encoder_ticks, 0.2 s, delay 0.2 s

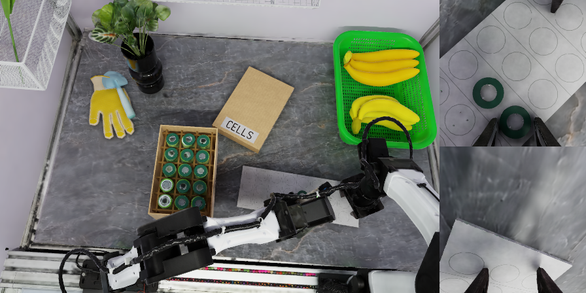R joints 2 90 48 -54 0 67, 217 -297 18, -9 0 -100, -91 -41 8, 49. L joints -71 123 84 -22 -10 -17, 191 -162 18, 30 -38 -88, -77 -63 0, 37. Camera 43 53 901, 34 2 -94, 6 -100 0
2071,3073,2589,1438,2042,2813,49,1237,3444,3001,1792,1930,1849,37

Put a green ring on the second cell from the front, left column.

2072,3076,2585,1435,2043,2816,50,1237,3451,3001,1792,1928,1850,38
